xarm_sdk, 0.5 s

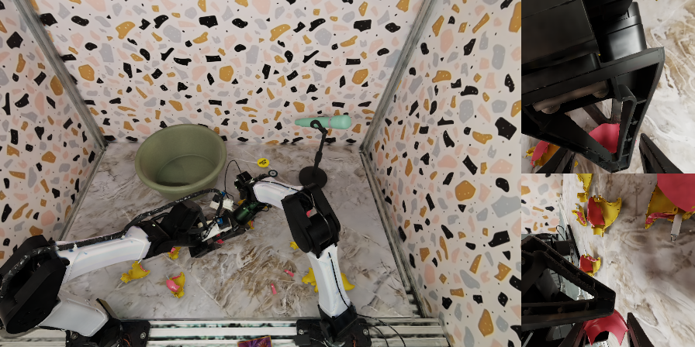R 257 26 75, -47 72 -52, 38 -37 -85, 36. L 253 41 79, 36 -53 -77, -92 -34 -20, 57. Camera -161 -72 876, 65 -4 -76, -2 -100 3
right.set_servo_cartesian([256.5, 26.1, 75.5, -121.5, -5.6, 36.6])
right.set_gripper_position(330)
left.set_servo_cartesian([252.9, 41.1, 79.3, -165.4, -37.5, -78.7])
left.set_gripper_position(521)

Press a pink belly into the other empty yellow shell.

right.set_servo_cartesian([256.2, 25.9, 75.5, -121.5, -5.4, 36.6])
right.set_gripper_position(0)
left.set_servo_cartesian([253.2, 41.1, 79.4, -165.4, -37.5, -78.7])
left.set_gripper_position(0)
